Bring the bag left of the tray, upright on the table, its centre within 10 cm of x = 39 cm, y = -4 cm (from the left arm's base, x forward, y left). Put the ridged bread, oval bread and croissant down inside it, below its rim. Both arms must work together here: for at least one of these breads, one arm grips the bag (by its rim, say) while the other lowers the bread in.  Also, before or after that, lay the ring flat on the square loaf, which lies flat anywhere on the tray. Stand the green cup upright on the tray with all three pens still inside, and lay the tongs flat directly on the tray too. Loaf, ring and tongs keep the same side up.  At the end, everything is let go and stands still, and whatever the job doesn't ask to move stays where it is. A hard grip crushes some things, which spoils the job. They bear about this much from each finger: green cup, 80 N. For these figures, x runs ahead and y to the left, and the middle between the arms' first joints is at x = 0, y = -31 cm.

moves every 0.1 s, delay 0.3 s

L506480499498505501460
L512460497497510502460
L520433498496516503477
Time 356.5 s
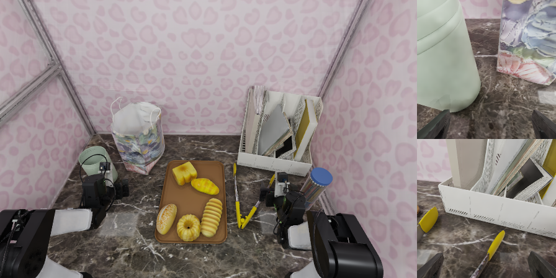C544 R570680371498526596600493504093 L407687377489549586599504510093

L525417499496520504500
L530422496490524505500
L534437490483527506500
L540450493478529507500
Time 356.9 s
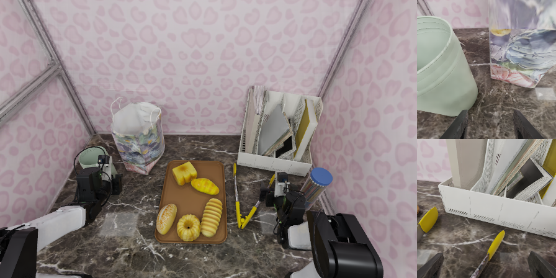C544 R570680371498526596600493504093 L410672377496549587600505502051

L543455496477531507500
L545471506476530507500
L544483512476530507500
L542497517477528506500
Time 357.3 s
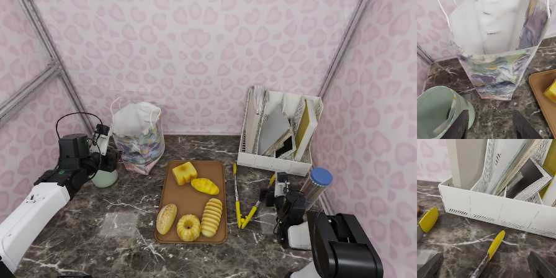C544 R570680371498526596600493504093 L417645380511551585598510482051

L539503521479526505500
L533507518483522504500
L529506515485520503500
L522506505488515502500
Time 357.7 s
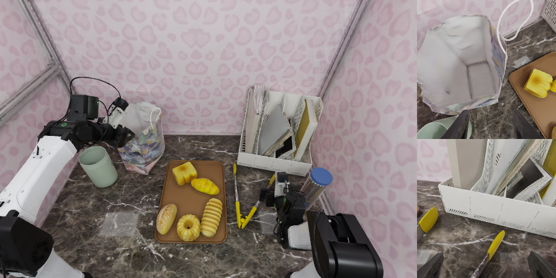C544 R570680371498526596600493504093 L432632391530567568587511451051

L517504499491512501500
L511507489492508501500
L508504489494506500500
L506504490495504500500
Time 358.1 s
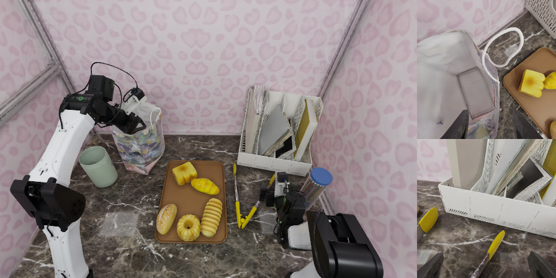C544 R570680371498526596600493504093 L440632400538574556577508437051

L506503494497504499500
L506504496498503499500
L506503497498503499500
L505503498
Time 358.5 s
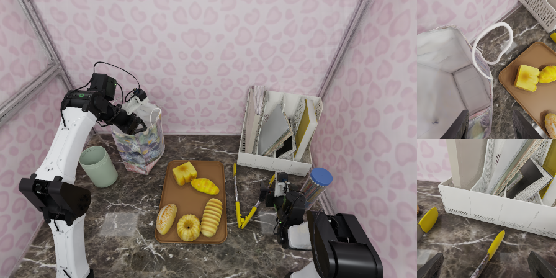C544 R570680371498526596600493504093 L441632398539577551575506434051

L504503499
hold
hold
L500498500
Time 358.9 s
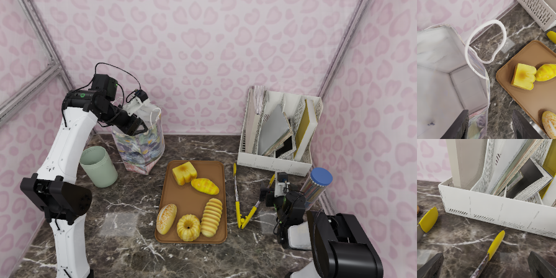C544 R570680371498526596600493504093 L442633397540578549573505432051

L500498500
L499498500
L499498500
L500498500
L499498500
L499498500
L499498500
L500498500
L499498500
L499498500
hold
L500498500
L500498500
hold
L501506506
L502514511
L504522515
L507527515
L508522514
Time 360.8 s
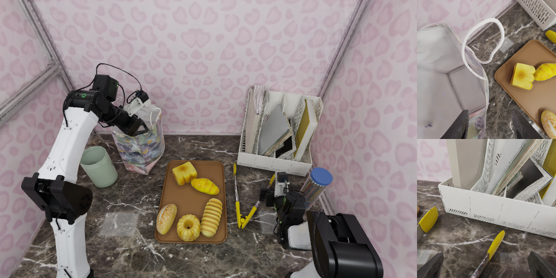C544 R570680371498526596600493504093 L442634398541578548573504432050

L508515513
L505506510503500500500
L502501507503499500500
L500501504
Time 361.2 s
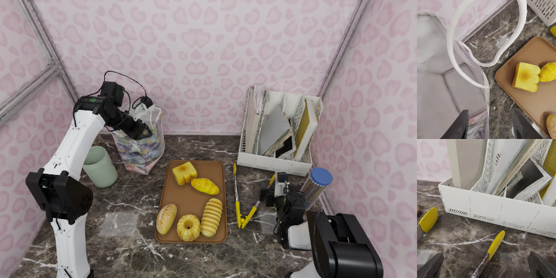C544 R570680371498526596600493504093 L444642401541579546572503431050

L500502503
L500502501
hold
hold
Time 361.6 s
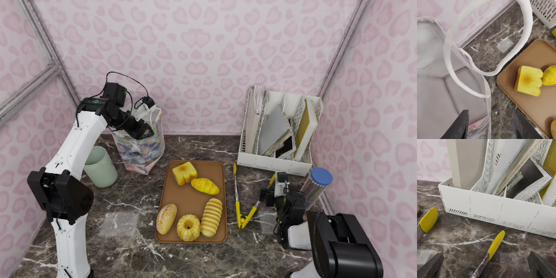C544 R570680371498526596600493504093 L445643402541578547572504431050

hold
L499498500
L499497500
L499497499
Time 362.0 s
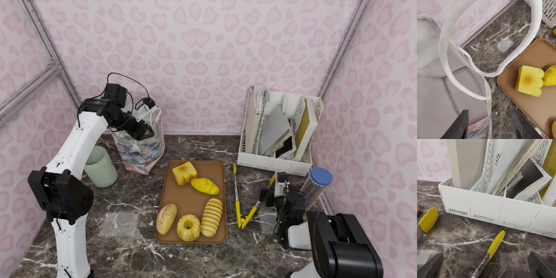C544 R570680371498526596600493504093 L445644403541578547572504431050

L499497499
L500497499
L500498499
hold
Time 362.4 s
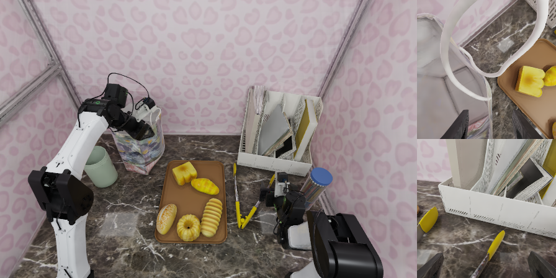C544 R570680371498526596600493504093 L445644403541578548573504431050

hold
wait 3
L500500500500500500460
L500500500500500500460
L500500500500500500469
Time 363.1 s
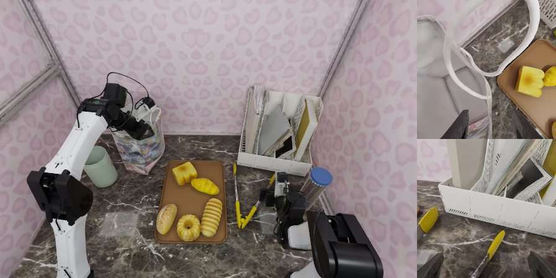C544 R570680371498526596600493504093 L445643403541578548573505431050

L500500500500500500489
hold
hold
hold
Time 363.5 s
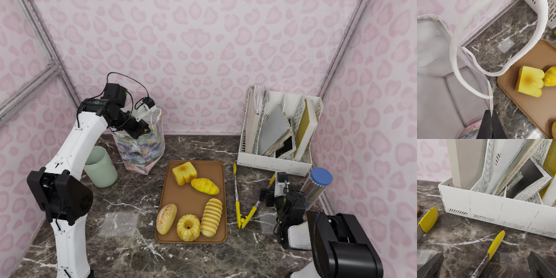C544 R570680371498526596600493504093 L445643403541578548573505432002

L500492493
L500482486
L502481470500498500499
L503480456500496500499
L505485446501495500499
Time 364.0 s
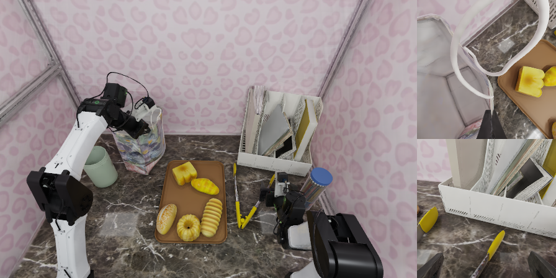C544 R570680371498526596600493504093 L445643402540578548573505432001

L505487449503495499499
L502494455504494499499
L500499459503493500499
L496501460503493500499
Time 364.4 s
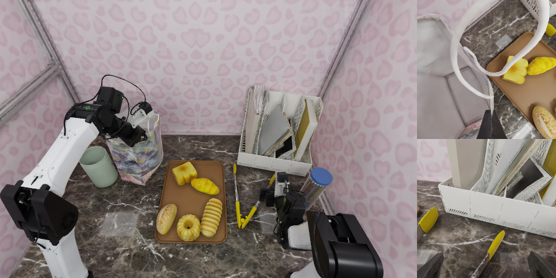C544 R570680371498526596600493504093 L446638386539579547574503433001

L494500459503493500499
L491501461502493500499
L490502462502493500499
L492509474501494500499
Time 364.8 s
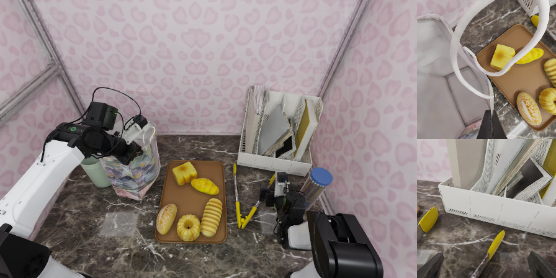C544 R570680371498526596600493504093 L446638370537579549577503436001

L494517483500495501499
L497519495500497501499
L499518501
L500509506
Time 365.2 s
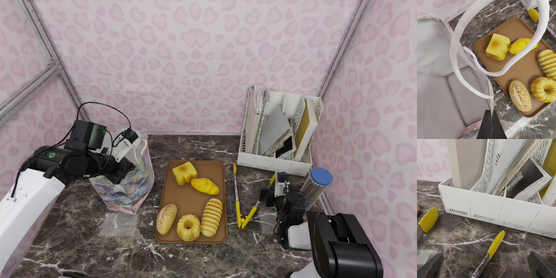C544 R570680371498526596600493504093 L442638353535577553581504441001

L500503507
L500502507
L500503506
L500503506
